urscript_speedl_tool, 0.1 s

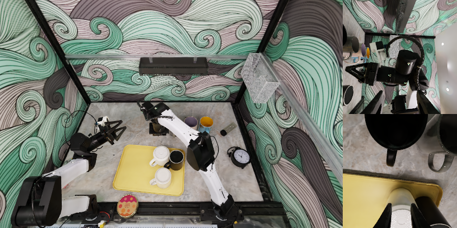R -63 751 488, 0 98 19, 100 -1 3, 27. L -236 615 449, 82 -15 56, -17 -99 -1, 48. Camera 898, 0 76 65, 100 0 0

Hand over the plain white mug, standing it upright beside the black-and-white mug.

speedl(in_tool([-0.204, -0.031, -0.007, -0.27, -0.06, 1.12]), a=5) # right
rq_move(179) # right
speedl(in_tool([0.000, 0.000, 0.000, 0.00, 0.00, 0.00]), a=5) # left
rq_move(125) # left
